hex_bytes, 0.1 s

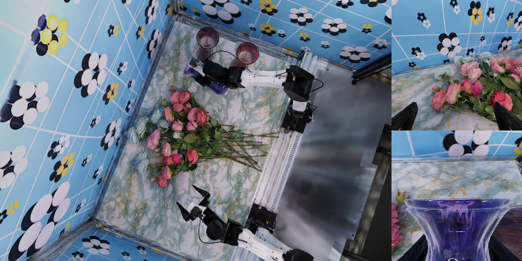R 7 1111 358, -63 67 39, 45 -9 89, 68. L -39 1011 -211, -73 18 66, 67 -1 74, 93. Camera 1210, 0 100 6, 100 0 0

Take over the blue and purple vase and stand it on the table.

80A7F778A8338957F551F800800800800800800000
